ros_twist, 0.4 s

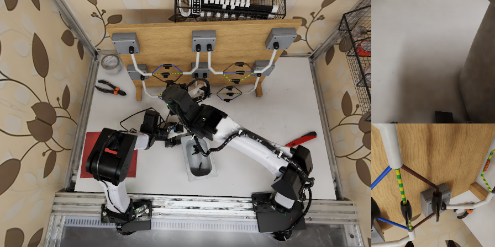R 410 92 257, 81 31 -50, -52 0 -85, 27. L 299 49 12, 0 -91 -43, -100 1 -1, 52. Camera 66 55 886, 32 -1 -95, -6 -100 -1

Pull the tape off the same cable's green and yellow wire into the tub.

right_twist: {linear: {x: 0.000, y: 0.000, z: 0.000}, angular: {x: 0.00, y: 0.00, z: 0.00}}
right_gripper: {position: 0.027}
left_twist: {linear: {x: -0.001, y: -0.001, z: 0.000}, angular: {x: 0.00, y: 0.00, z: 0.00}}
left_gripper: {position: 0.023}
